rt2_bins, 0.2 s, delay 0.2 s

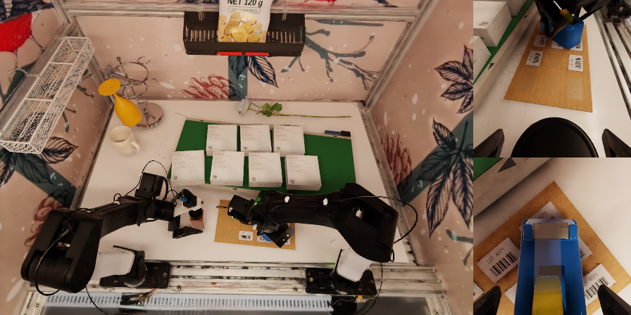R 163 -110 37, 25 -27 -93, -69 -72 2, 94. L 173 131 63, 6 -85 -53, -100 -8 1, 94. Camera -128 10 886, 54 1 -84, 3 -100 1

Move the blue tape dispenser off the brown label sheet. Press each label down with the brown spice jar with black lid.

0 128 128 128 128 128 128 108 128 128 128 128 128 128 108
